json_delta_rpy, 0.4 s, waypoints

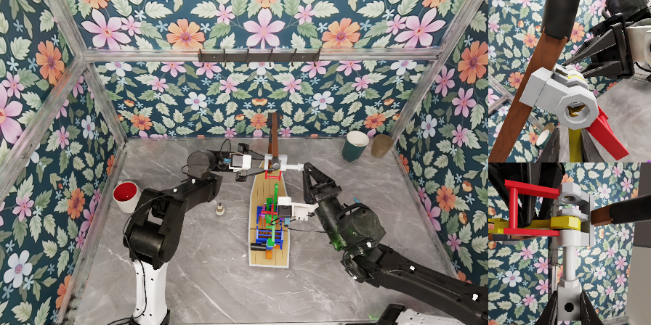R 315 -90 345, 90 36 23, -26 4 96, 21. L 360 -7 311, -20 -97 12, -80 9 -60, 22. Camera -107 72 900, 63 -1 -78, -1 -100 0

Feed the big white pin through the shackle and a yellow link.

{"right": {"position": {"x": -0.5, "y": -0.2, "z": -0.2}, "rotation": {"roll": 0.1, "pitch": 0.0, "yaw": 0.0}, "grip": 0.11}, "left": {"position": {"x": 7.5, "y": 24.9, "z": -2.4}, "rotation": {"roll": 3.5, "pitch": 22.3, "yaw": 2.8}, "grip": 0.24}}
